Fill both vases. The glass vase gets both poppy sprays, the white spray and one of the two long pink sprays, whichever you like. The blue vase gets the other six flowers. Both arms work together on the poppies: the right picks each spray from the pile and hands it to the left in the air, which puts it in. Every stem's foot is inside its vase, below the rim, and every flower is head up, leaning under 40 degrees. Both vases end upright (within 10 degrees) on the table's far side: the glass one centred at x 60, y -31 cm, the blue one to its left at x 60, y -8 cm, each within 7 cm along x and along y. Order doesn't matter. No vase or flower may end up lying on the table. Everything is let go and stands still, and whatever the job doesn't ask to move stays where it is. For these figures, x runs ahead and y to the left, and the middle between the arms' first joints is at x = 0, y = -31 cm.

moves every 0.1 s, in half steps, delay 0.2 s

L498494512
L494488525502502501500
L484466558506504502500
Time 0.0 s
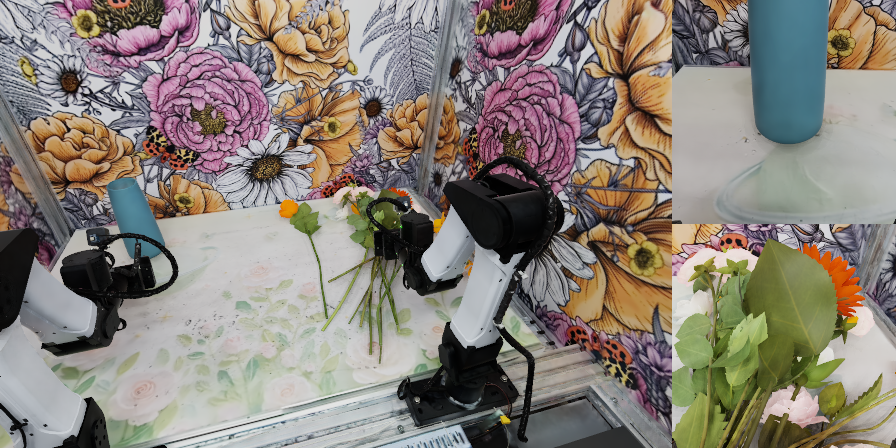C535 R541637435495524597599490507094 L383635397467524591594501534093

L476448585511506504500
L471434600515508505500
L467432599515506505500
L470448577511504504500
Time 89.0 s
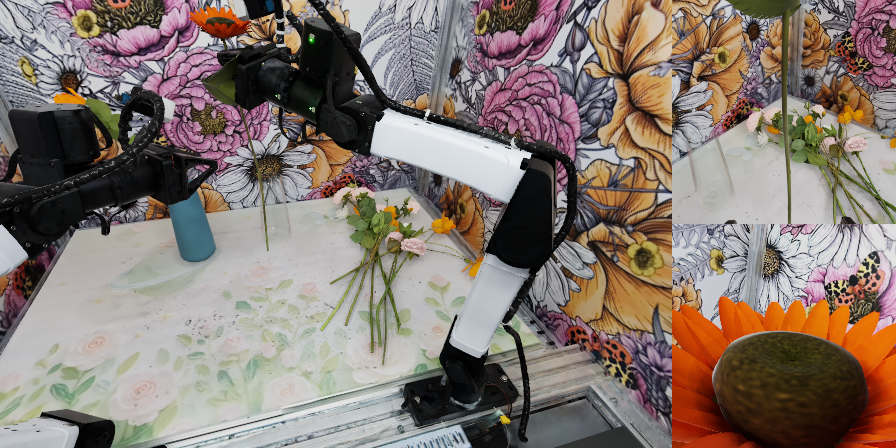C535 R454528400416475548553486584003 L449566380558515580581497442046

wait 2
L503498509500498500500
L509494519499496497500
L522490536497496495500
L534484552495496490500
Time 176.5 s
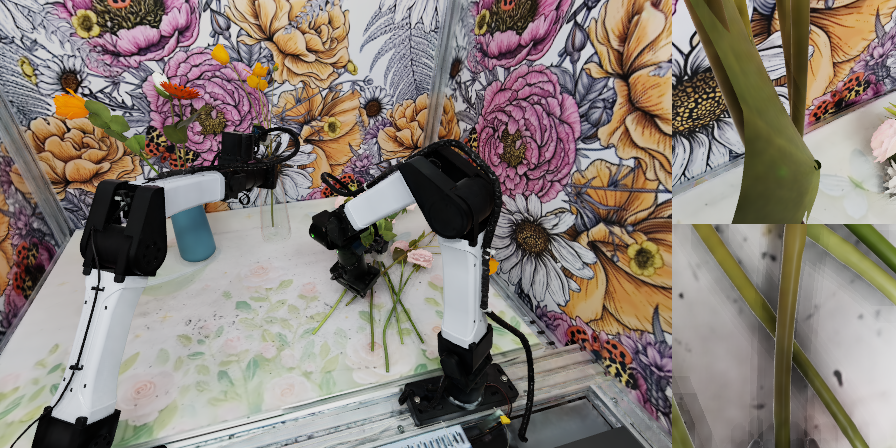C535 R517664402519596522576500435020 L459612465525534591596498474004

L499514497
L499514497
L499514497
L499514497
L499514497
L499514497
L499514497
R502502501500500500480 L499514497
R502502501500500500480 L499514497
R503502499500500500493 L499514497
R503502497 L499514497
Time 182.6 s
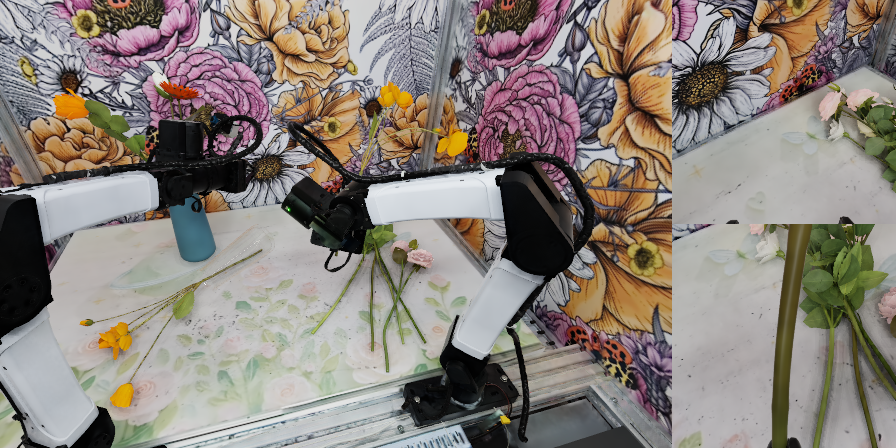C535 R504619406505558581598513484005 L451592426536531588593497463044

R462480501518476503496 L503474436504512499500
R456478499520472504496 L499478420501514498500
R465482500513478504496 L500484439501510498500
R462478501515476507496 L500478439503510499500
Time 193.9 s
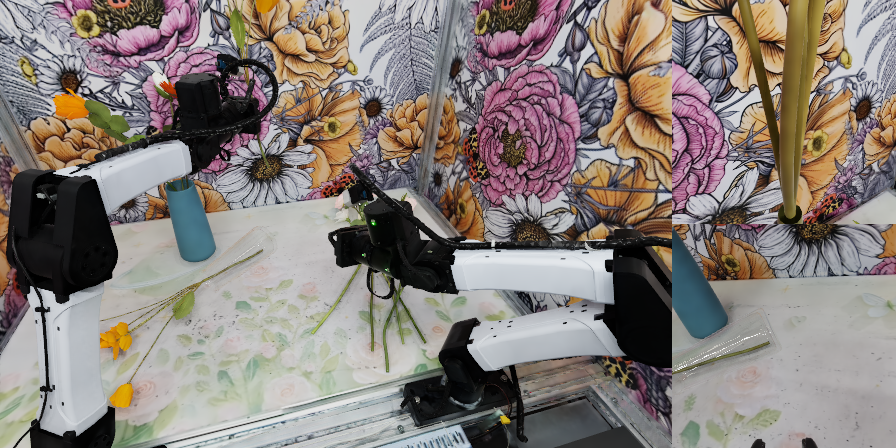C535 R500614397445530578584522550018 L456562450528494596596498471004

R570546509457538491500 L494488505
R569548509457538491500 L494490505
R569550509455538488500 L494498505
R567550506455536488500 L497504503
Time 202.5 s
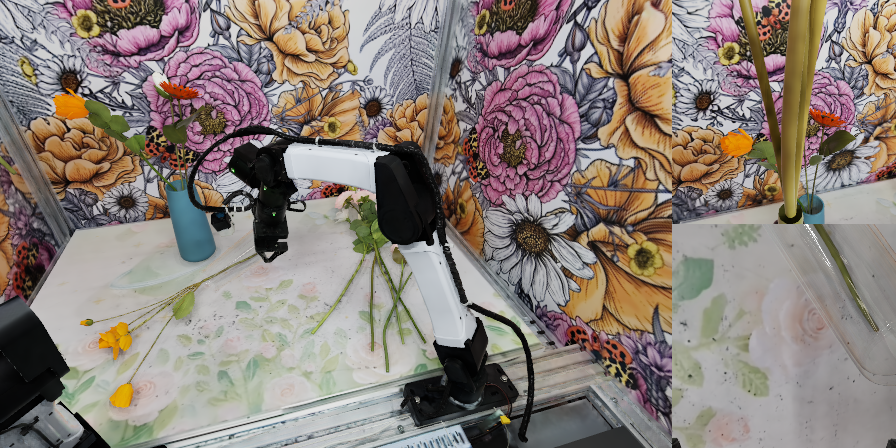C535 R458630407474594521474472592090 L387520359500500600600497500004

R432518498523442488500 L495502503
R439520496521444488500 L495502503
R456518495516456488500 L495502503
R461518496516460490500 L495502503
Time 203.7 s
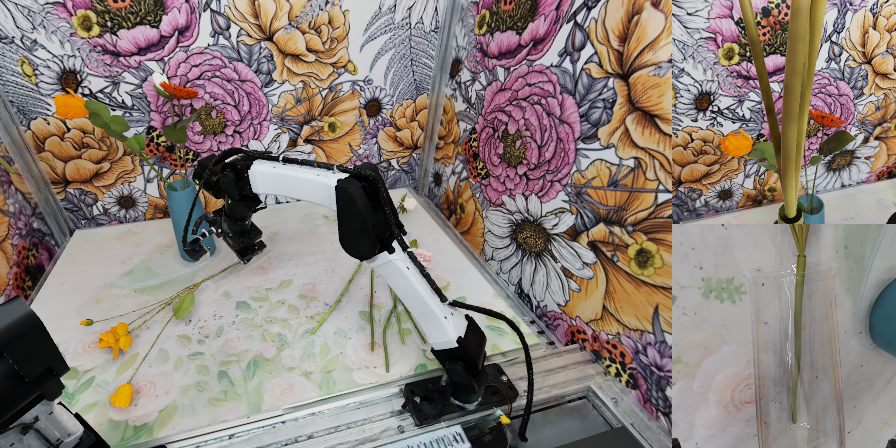C535 R439636408470592525429461558090 L386520359500500600600497500004

R480522496505486497500
R483518495503490497500
R483512495503492499500
R485508493503492499500
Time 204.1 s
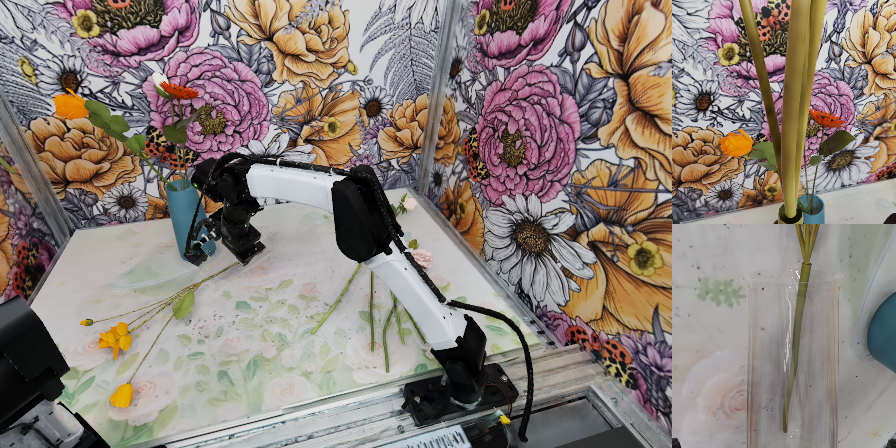C535 R438638409470592525425461553090 L386520359500500600600497500004

R490506491503494499500
R491508489503494499500
R493510489503494499500
R492510491
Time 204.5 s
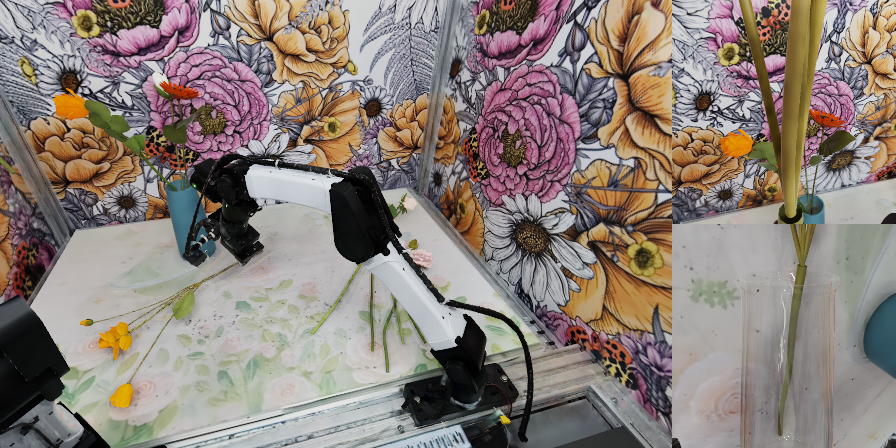C535 R437638409469592525424460552090 L386520359500500600600497500004

R497510495
R503508499
R504508501
hold
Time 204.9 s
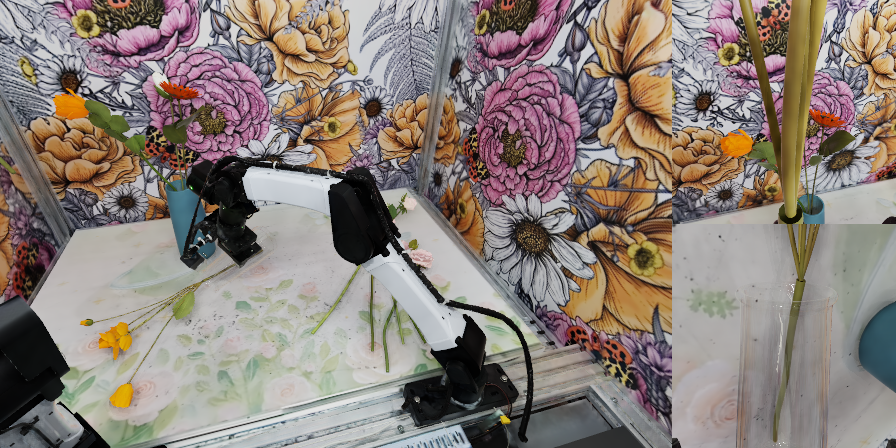C535 R436639408469592525423460550090 L386520359500500600600497500004

hold
hold
hold
R497504501
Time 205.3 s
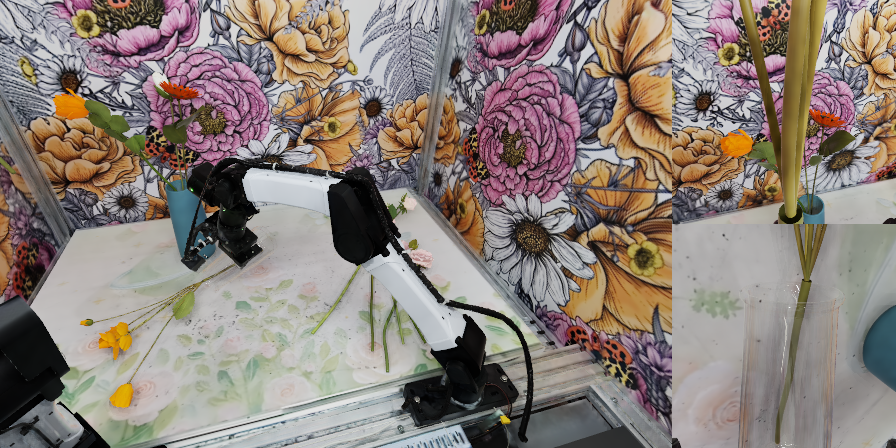C535 R436639408469592525423460550090 L386520359500500600600497500004

R494508505500502500500
R487520509499504502500
R480530511499506502500
R474538515499506502500
R470540516501506504500
R469532518501504504500
R471528518502504507500
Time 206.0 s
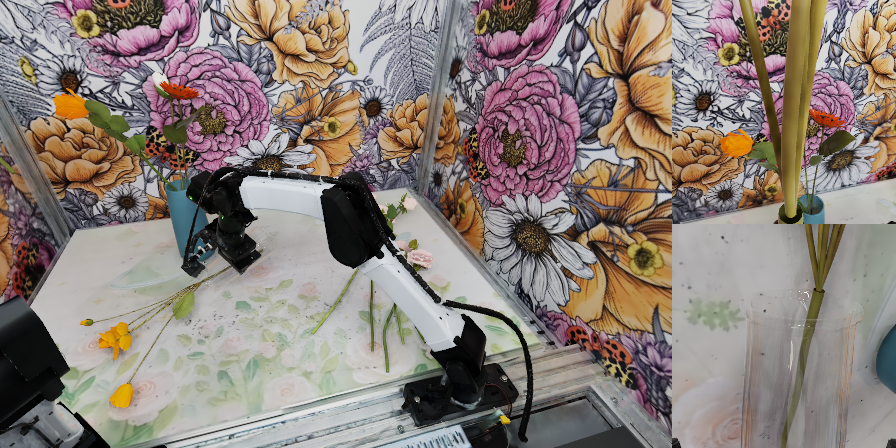C535 R435646409471592525423462551090 L386520359500500600600497500004

R471526518502504507500
R478526516501504504500
R481518515
R483514514501504504500
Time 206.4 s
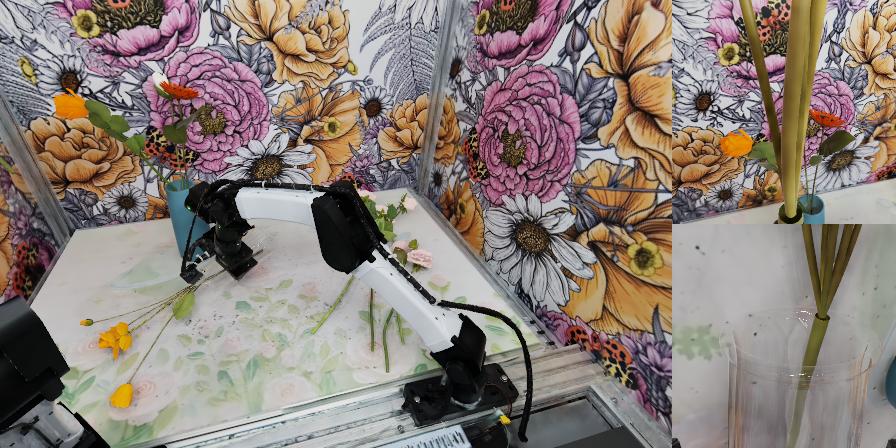C535 R432652411471592525423462551090 L386520359500500600600497500004

R486508512501504504500
R488508513501504504500
R488506513501504504500
R488508511
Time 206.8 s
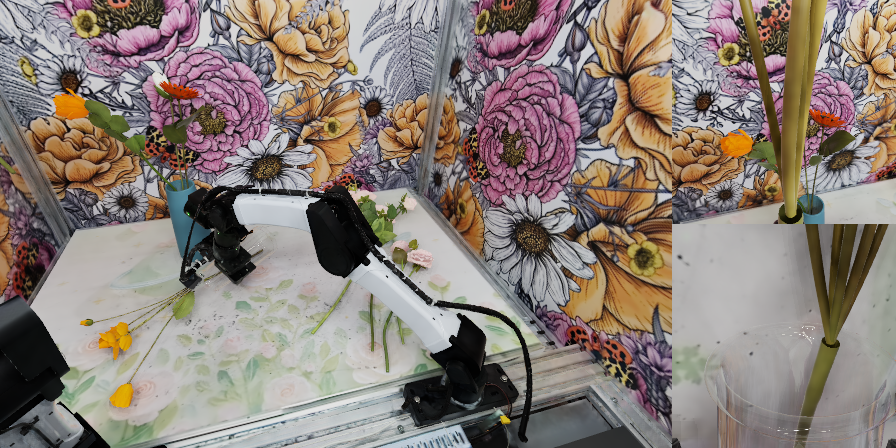C535 R430656411471592525423462551090 L386520359500500600600497500004

R488506511
R486506512
R488504511
R488504511
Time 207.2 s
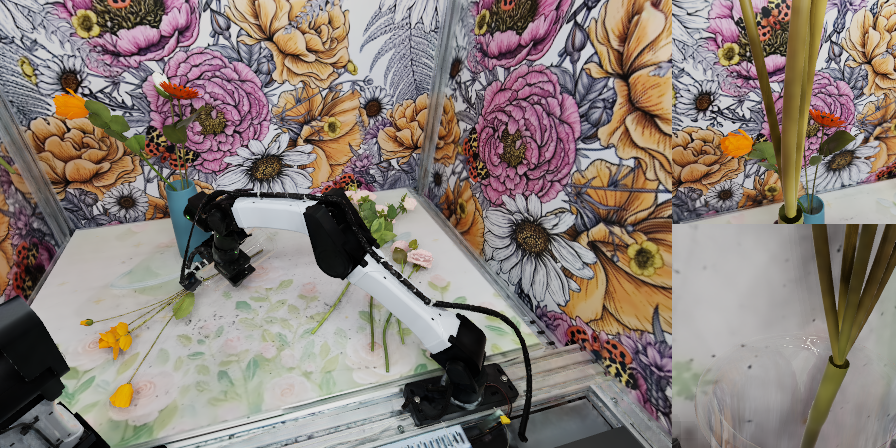C535 R429659412471593525423462551090 L386520359500500600600497500004

R491500508
R491500508
R491498508
R494498506
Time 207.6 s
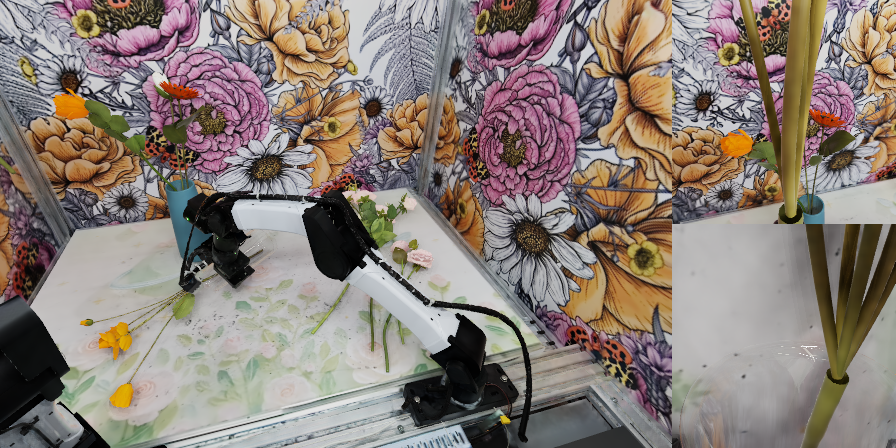C535 R429660412471592525423462551090 L386520359500500600600497500004

R494496506
R494496506
R494496506
R496498505
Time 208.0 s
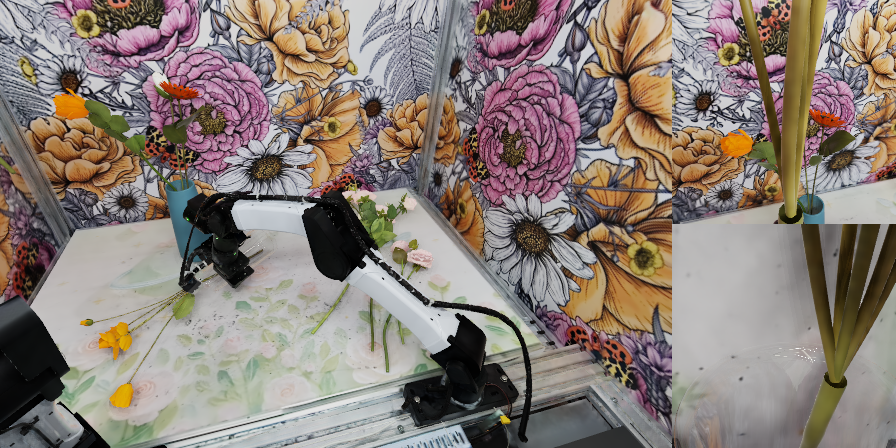C535 R428660412471592525423462551090 L386520359500500600600497500004

hold
hold
hold
hold
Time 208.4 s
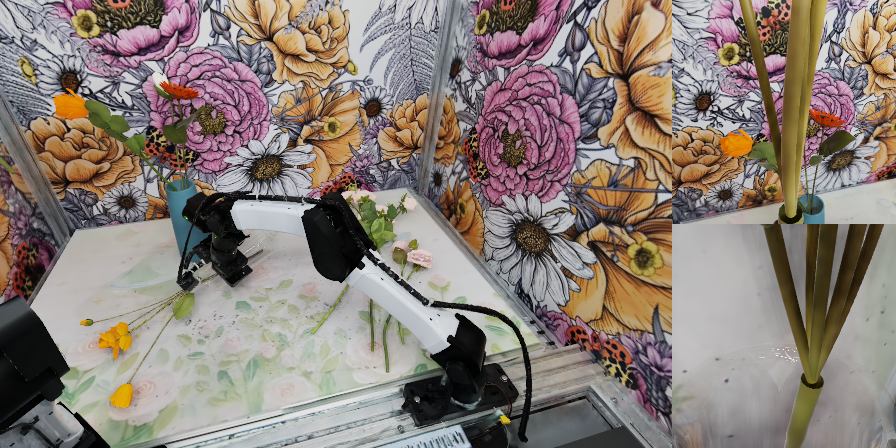C535 R427659413469592526424460552090 L386520359500500600600497500004

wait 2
R502500501500500500460
R502500501500500500460
R502500501500500500460
R500500500500498500460
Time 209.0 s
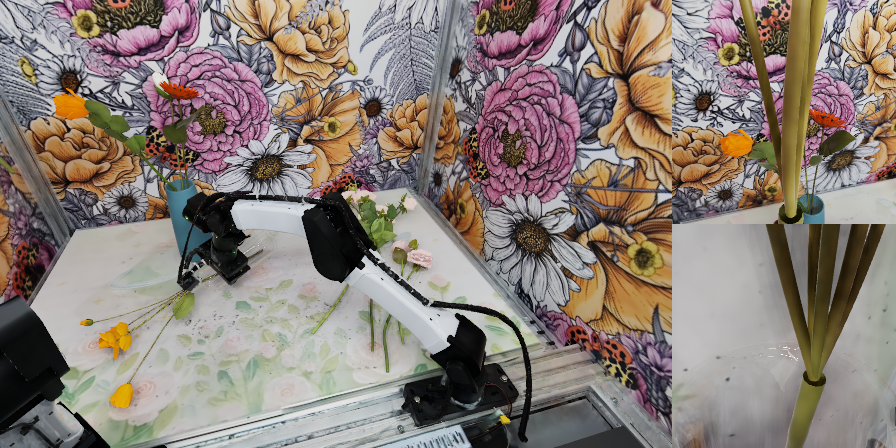C535 R427659413470592526424461552072 L386520359500500600600497500004

R500500500500498500460
R500500500500500500460
hold
hold
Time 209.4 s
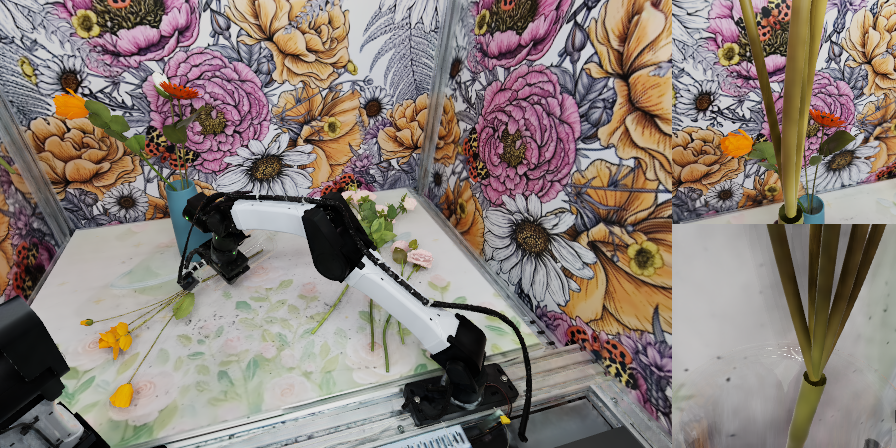C535 R427659413470592526424461552071 L386520359500500600600497500004

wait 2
R498496499499498504490
R497492497496498505490
R494484494493498510490
R492474491489498515490
R491462489483498522490
R491452487479498527490
R490442484476498530490
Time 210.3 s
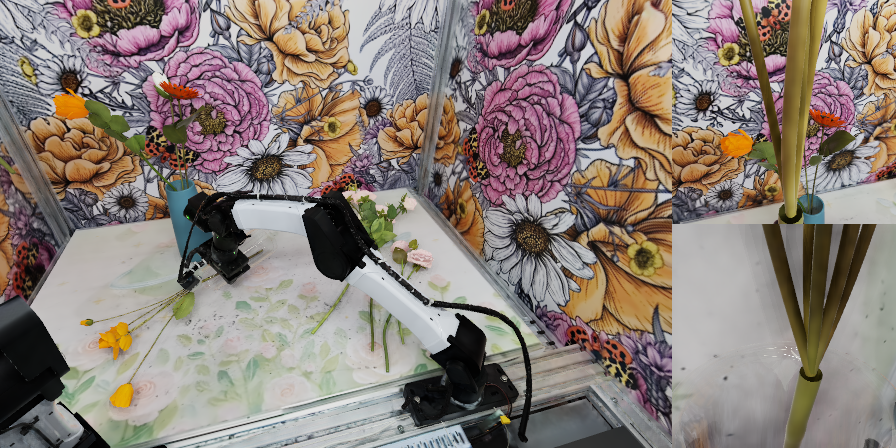C535 R427659413468591525425460552071 L386520359500500600600497500004

R490434484475500532490
R489428482475500534490
R487424481475500534490
R485418481472500535490
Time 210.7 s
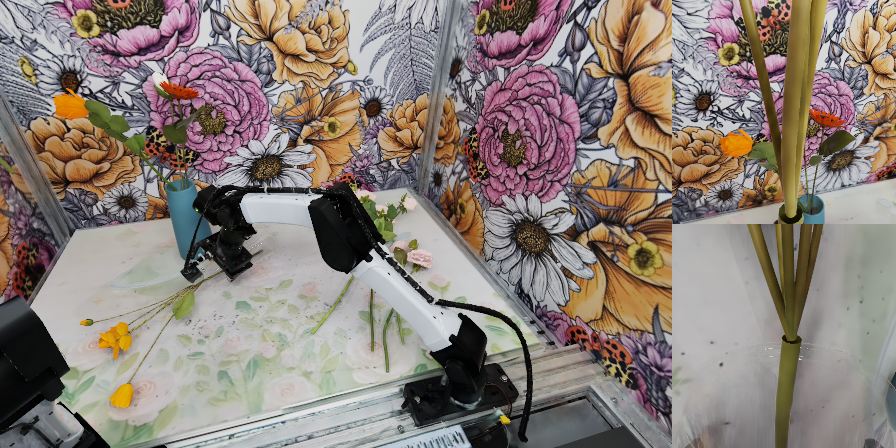C535 R428656414461590518428457555071 L386520359500500600600497500004

R483414480471502539490
R486408479470502543490
R486404479467500544490
R488400479467500546490
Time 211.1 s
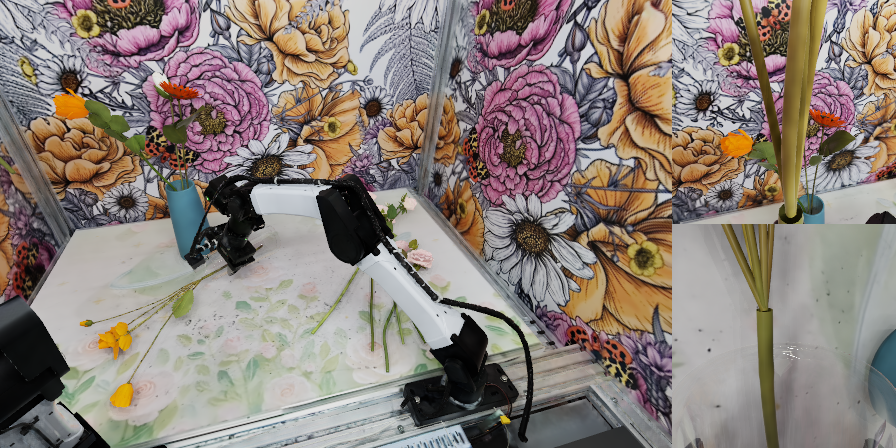C535 R428651415452587511434455560071 L386520359500500600600497500004

R488398484466500548490
R492398485466500548490
R493398487466500548490
R495398490466500550490
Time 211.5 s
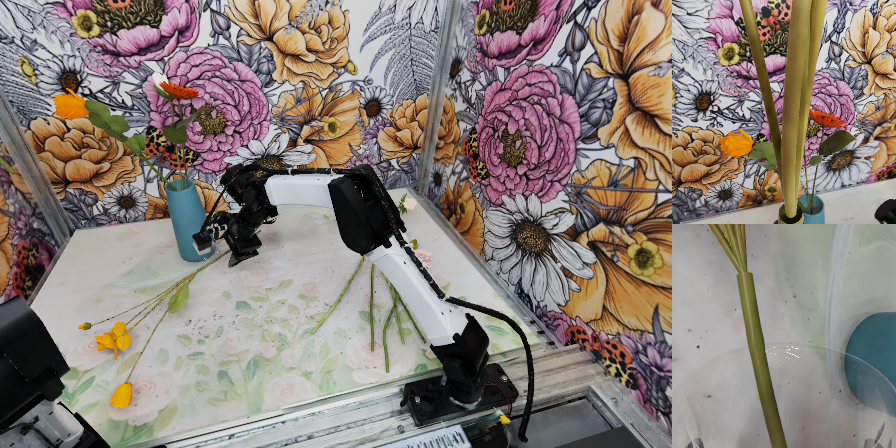C535 R430645417439580503443454568071 L386520359500500600600497500004

R499398491466498550490
R500398494466498548490
R504400495466498548490
R506402495466498548490
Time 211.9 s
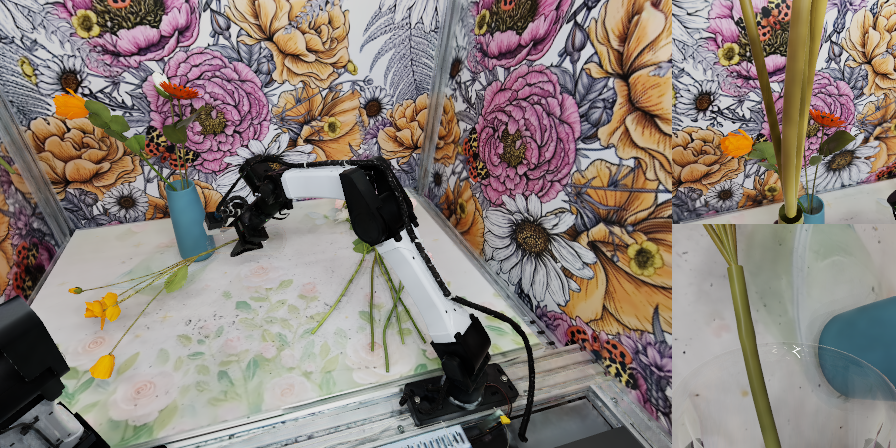C535 R432638420427569497454455577071 L386520359500500600600497500004

R509404497468500549490
R511406499469500547490
R512410502467500546490
R514412502467498544490
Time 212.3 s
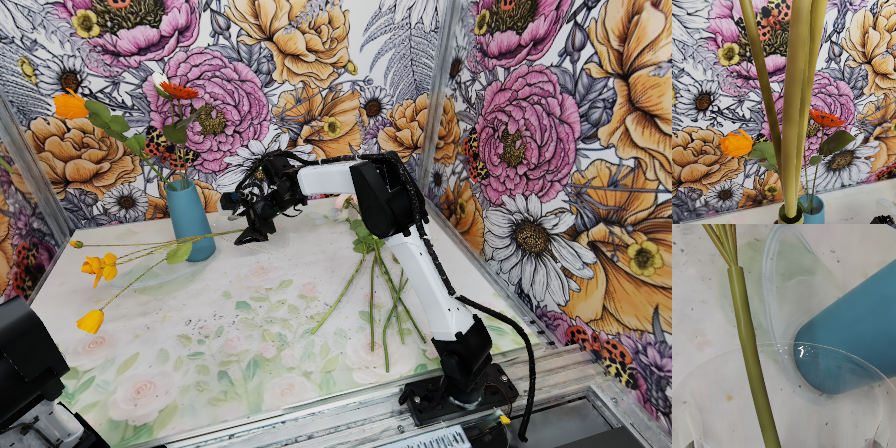C535 R435632425417555493466459585071 L386520359500500600600497500004

R518414503467498544490
R520418504470498543490
R522420505471498541490
R523424507471498541490
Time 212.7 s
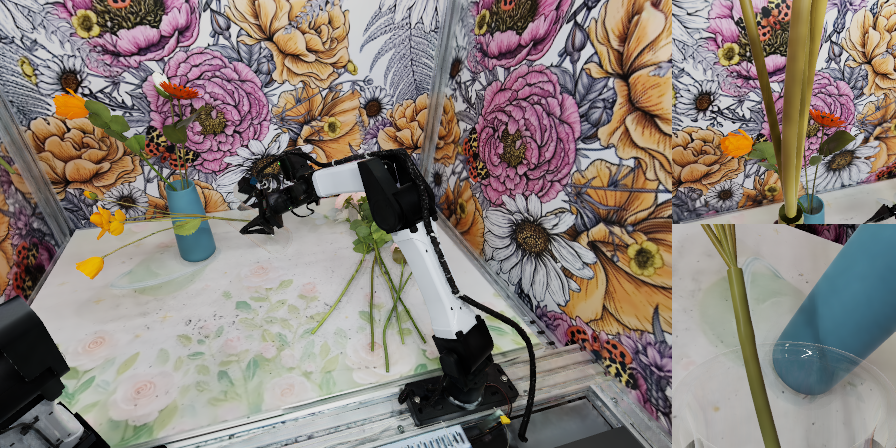C535 R440628430408540492478467592071 L386520359500500600600497500004

R525428508469498539490
R527432508470498537490
R527436508472498537490
R526440510476498537490
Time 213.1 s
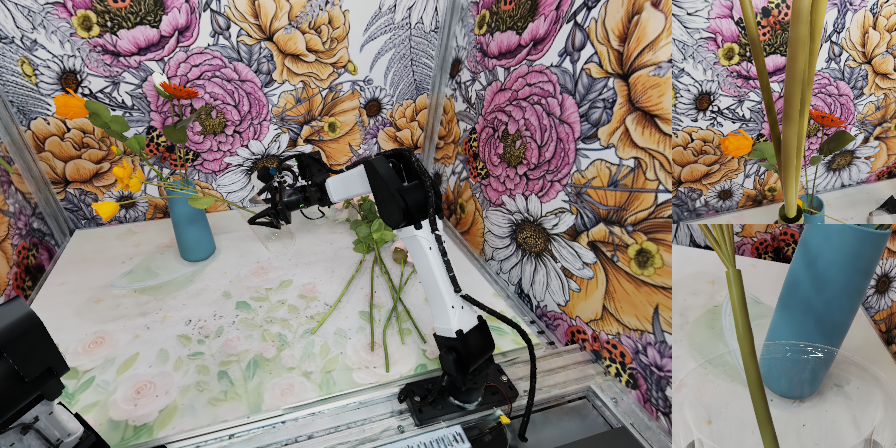C535 R445624436403525493488480597071 L386520359500500600600497500004

R524442511482496536490
R517444507490494532490
R512450502494494527490
R508454496499494523490
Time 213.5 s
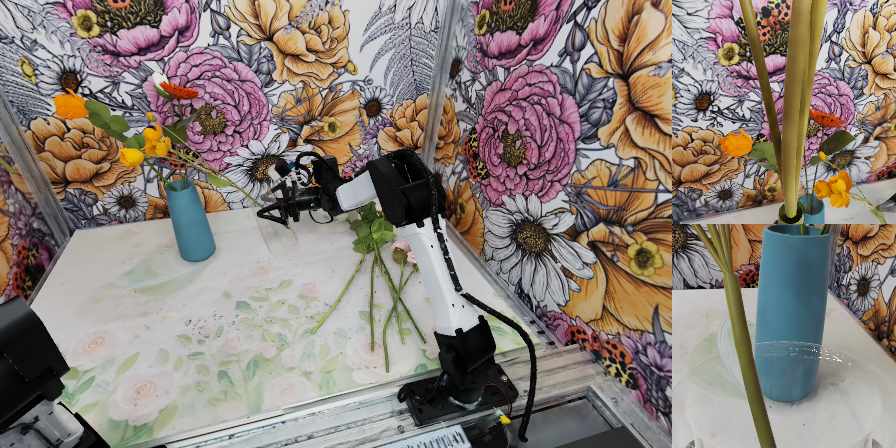C535 R450623441401512496496496600071 L386520359500500600600497500004

R506456494502494520490
R506458494503494518490
R504462493505494516490
R504468493507494513490
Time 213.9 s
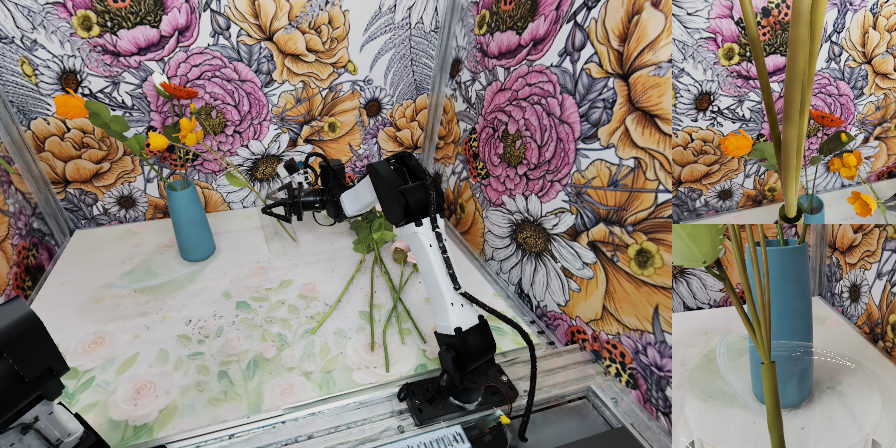C535 R453623444400506498498504600071 L386520359500500600600497500004

R504472493507494511490
R500472492510494509490
R501472490510494509490
R499472489510496509490
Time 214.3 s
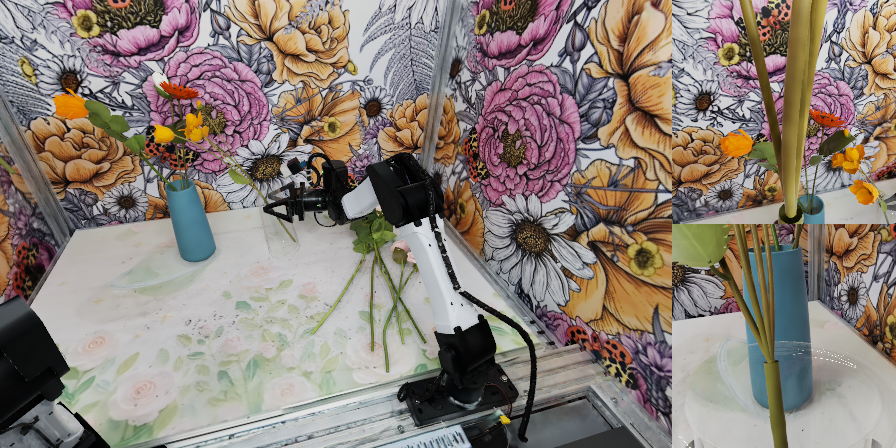C535 R454623445400503498499506600071 L386520359500500600600497500004

R499472489510496509490
R499472489510496507490
R497472491510496507490
R497472491510496507490
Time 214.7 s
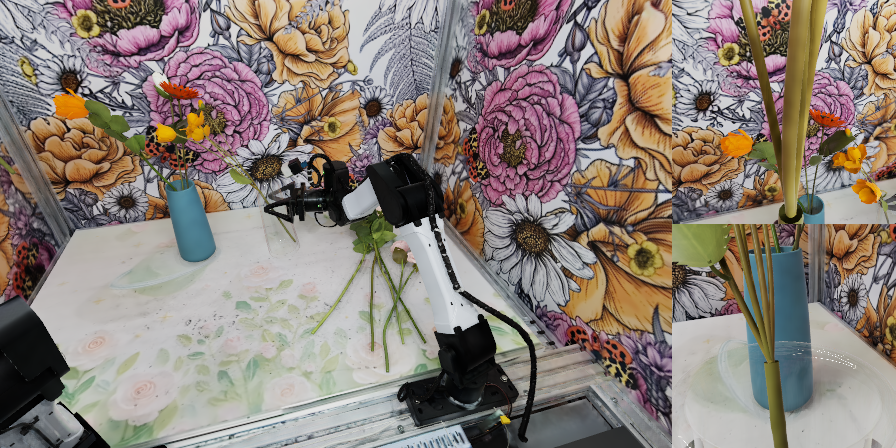C535 R454623445400502498498506600071 L386520359500500600600497500004

R496472492508496507490
R496472492511496505490
R497474497509498505490
R498478499509498505490
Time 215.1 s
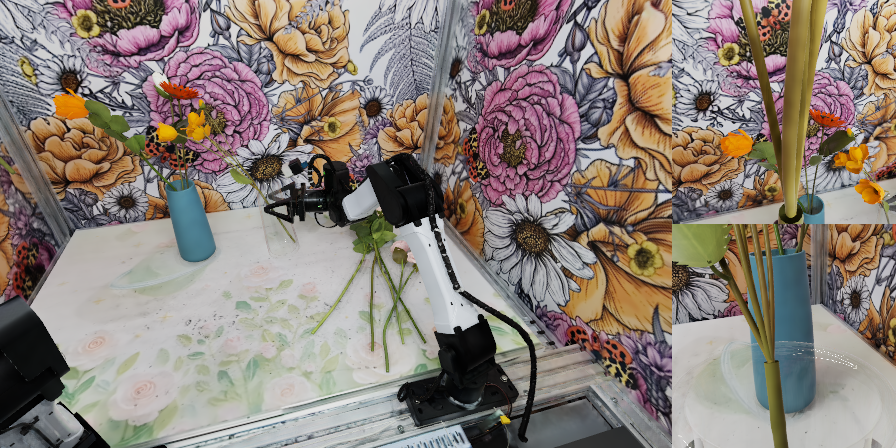C535 R454622444400501497497506600071 L386520359500500600600497500004

R499480502508500502490
R499484502506500502490
R499486502
R499486502
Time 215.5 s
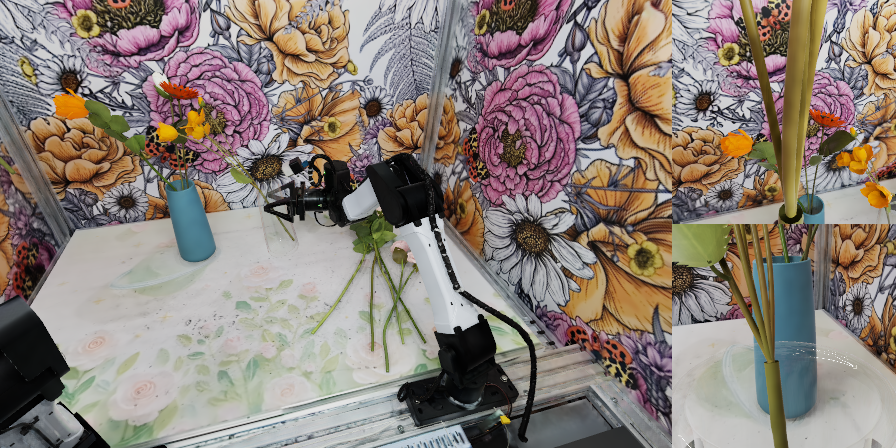C535 R454621443400500496496504600071 L386520359500500600600497500004

R499488502
R499488502
R499488502
R499488502
R499488502
R499488502
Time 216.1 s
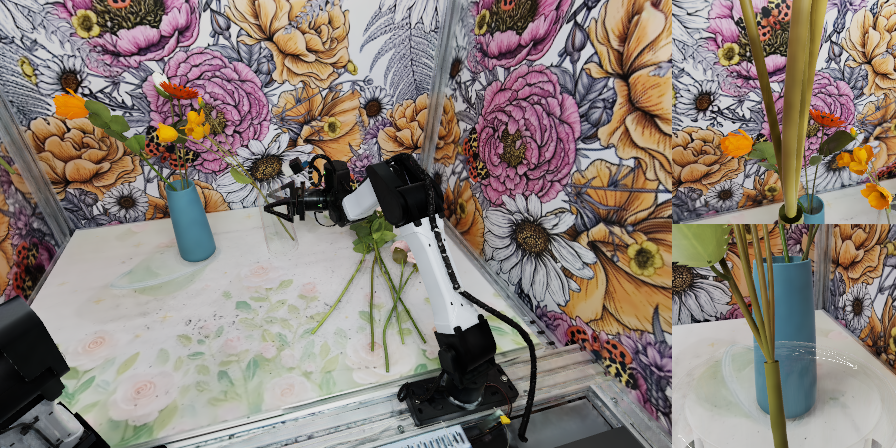C535 R454621443400500496496503600071 L386520359500500600600497500004

R499490502
R500492500
R500494500
R500494500
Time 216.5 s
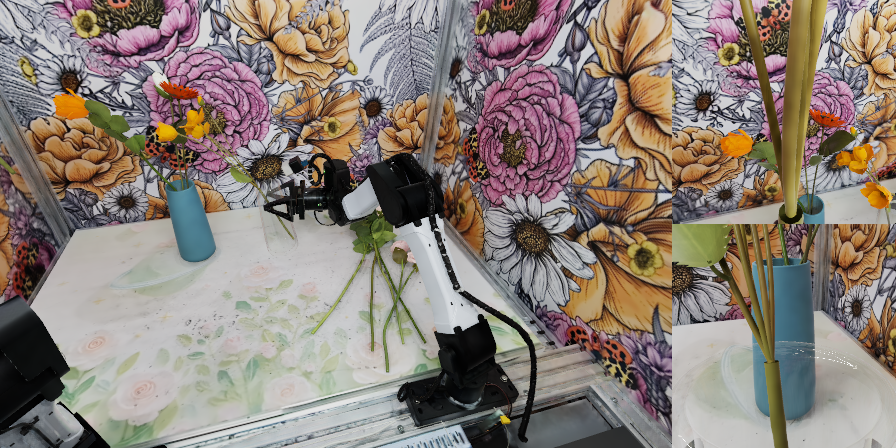C535 R454621444400500496496503600071 L386520359500500600600497500004

R500494500
R500494500
R500494500
R502494501
R500494500
R500496500
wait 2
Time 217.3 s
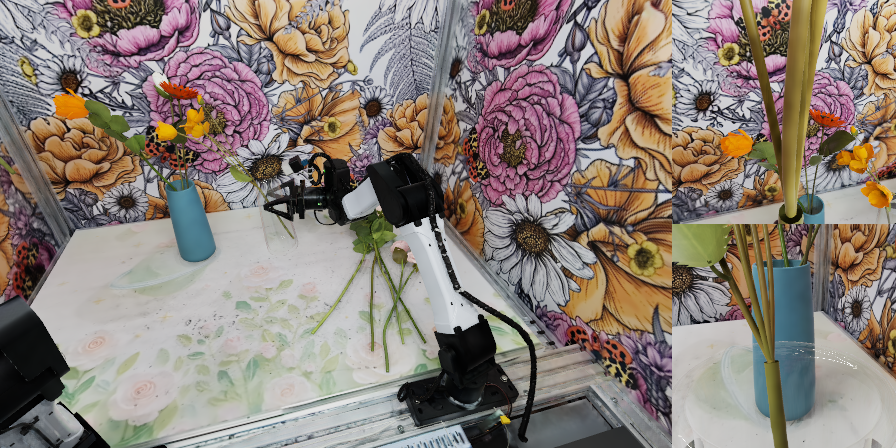C535 R454620444400500496496503600071 L386520359500500600600497500004

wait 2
R507496504501506503490
R514490509503512505490
R531486514505520510490
R545486516505528512490
R566492524502538513490
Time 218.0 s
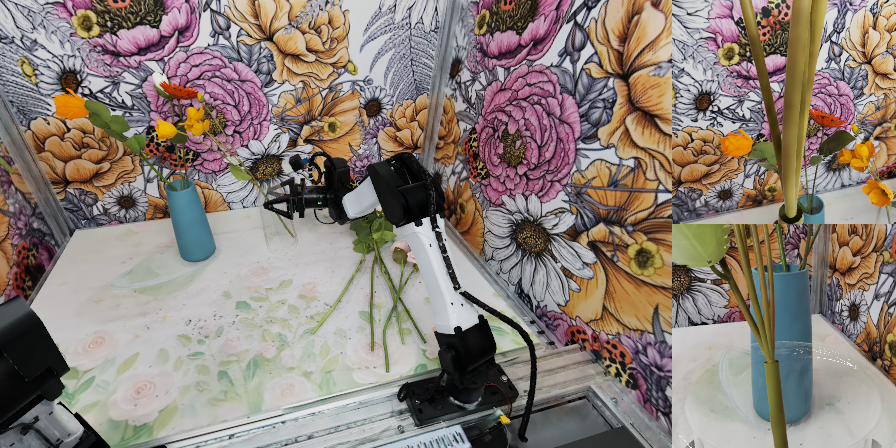C535 R454618444400499498498501600071 L386520359500500600600497500004

R578494532500546515490
R579498537500550513490
R572498537501552511490
R561498533501554509490
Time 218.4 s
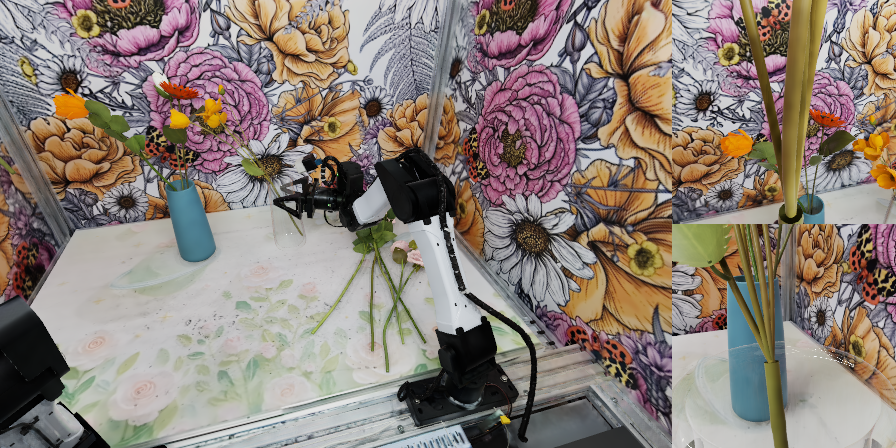C535 R463617446401494513513501599071 L386520359500500600600497500004

R554500529502554507490
R548502527503554505490
R544502526503554505490
R545502524505554504490
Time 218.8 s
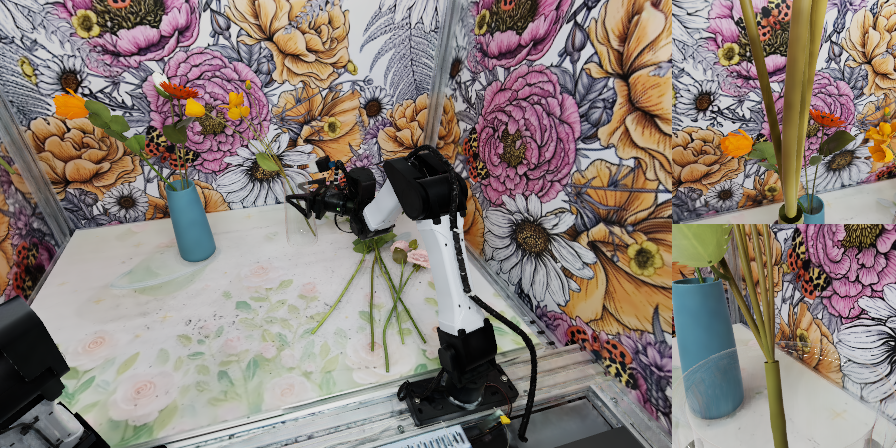C535 R472617451407493536536502593071 L386520359500500600600497500004

R542502521505554504490
R533500516506554502490
R530496518508554502490
R523494520508554502490
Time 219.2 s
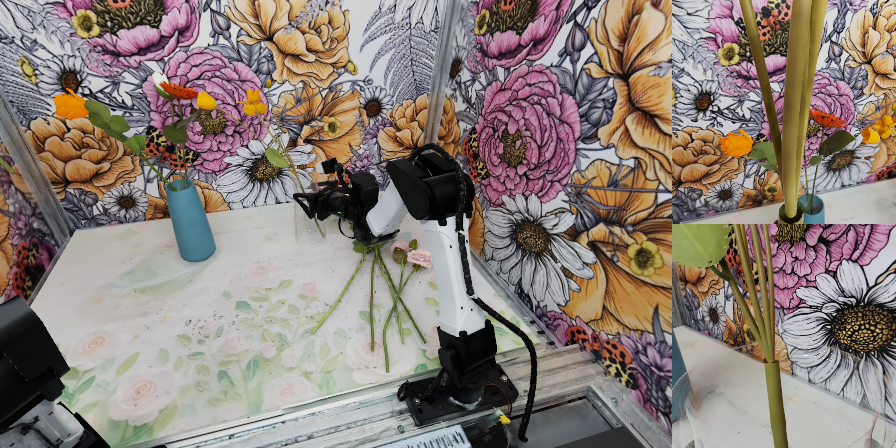C535 R478619455419495558558503581071 L386520359500500600600497500004

R523496522508554502490
R518498522506556502490
R516500522506556502490
R512500523506554500490
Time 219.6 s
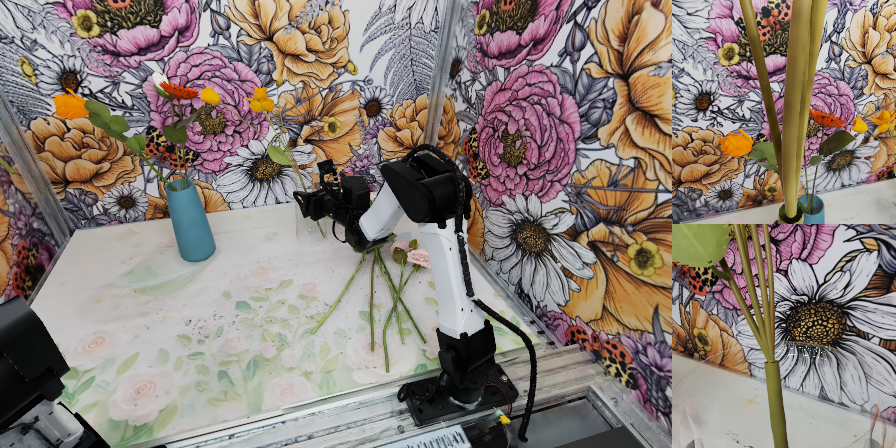C535 R479619457434496575575501566071 L386520359500500600600497500004

R509500526506552500490
R497500529506548502490
R489508530506544502490
R473526525502534501490
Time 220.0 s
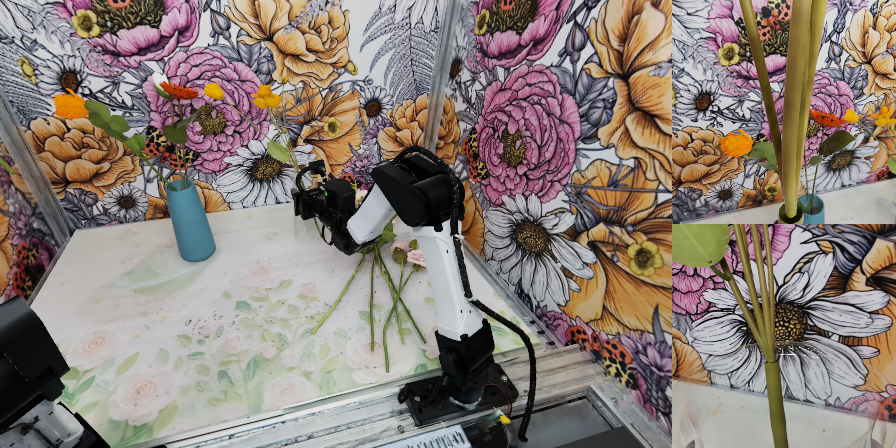C535 R478617459452495588588499548071 L386520359500500600600497500004

R462546522497528497490
R452556519495522494490
R446554519495518494490
R442550518497516497490
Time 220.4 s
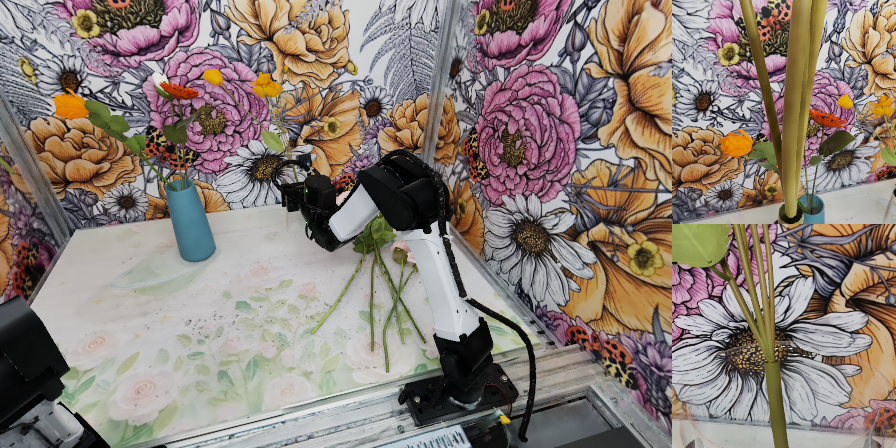C535 R473614462465492593594499535071 L386520359500500600600497500004

R445546515499514497490
R463544512499512497490
R468546509499510497490
R472548510499508497490
